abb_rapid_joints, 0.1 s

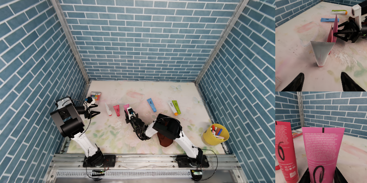R joints 61 138 63 73 34 -2, 343 139 77, 88 47 -2, 47 -88 5, 36. L joints 37 108 74 -78 60 113, 310 356 143, 37 -81 -46, -90 -44 4, 63. Camera -143 85 893, 64 -2 -77, 0 -100 3
T_ROB_R: MoveAbsJ [61.1,138.0,63.3,73.3,33.8,-2.1], vmax, fine, tool0;
T_ROB_R: g_MoveTo 35.9;
T_ROB_L: MoveAbsJ [37.1,108.4,74.2,-78.4,59.9,112.7], vmax, fine, tool0;
T_ROB_L: g_MoveTo 63.0;

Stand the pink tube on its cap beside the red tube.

T_ROB_R: MoveAbsJ [61.7,138.0,64.1,76.8,32.9,-3.1], vmax, fine, tool0;
T_ROB_R: g_MoveTo 29.9;
T_ROB_L: g_MoveTo 62.7;
